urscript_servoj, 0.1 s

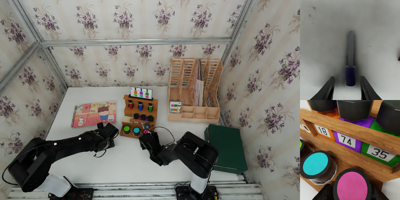R joints 48 102 31 33 26 19, 310 -59 33, 81 25 -53, 30 -95 0, 58. L joints -37 90 43 -28 -21 -52, 266 178 21, 41 14 -90, 31 -95 -1, 40. Camera -127 -76 873, 65 -1 -76, -2 -100 0
servoj([0.8395, 1.7718, 0.5382, 0.5830, 0.4546, 0.3251]) # right
rq_move(90) # right
servoj([-0.6480, 1.5637, 0.7463, -0.4938, -0.3596, -0.9074]) # left
rq_move(140) # left

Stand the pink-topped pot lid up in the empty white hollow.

servoj([0.9080, 1.5630, 0.4589, 0.3113, 0.5387, 0.3996]) # right
rq_move(79) # right
servoj([-0.6402, 1.6013, 0.7447, -0.4560, -0.3474, -0.8884]) # left
rq_move(142) # left
